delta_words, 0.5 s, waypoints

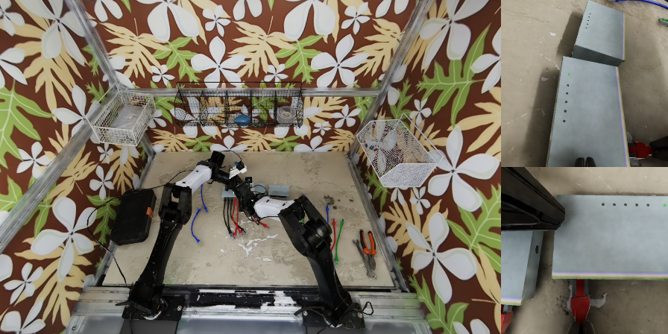R -19 864 531, -4 78 63, 100 0 6, 6. L -47 848 607, 86 51 -8, 6 -26 -96, 0. Camera 886, -1 76 65, 100 2 0

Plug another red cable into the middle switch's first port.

R up 12 away 14 tipaway 3 cw 1 tipleft 1 close 6 L left 4 down 27 near 6 tipnear 3 tipleft 2
